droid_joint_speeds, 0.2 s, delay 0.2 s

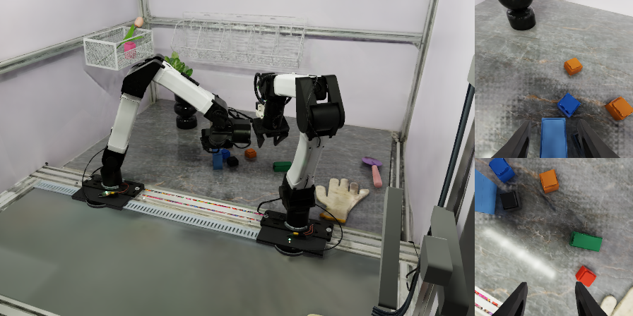R joints 35 72 57 -55 1 -1, 223 -151 133, 28 19 -94, 57 -82 1, 52. L joints -68 112 75 -56 -56 -94, 257 41 89, 74 35 -58, 43 -90 1, 52. Camera -901 -447 735, 82 29 -49, 33 -94 0

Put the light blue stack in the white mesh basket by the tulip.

[0.00, 0.00, 0.00, 0.00, 0.00, 0.00, 0.44, -0.02, 0.09, -0.04, 0.10, 0.00, -0.03, 0.44]
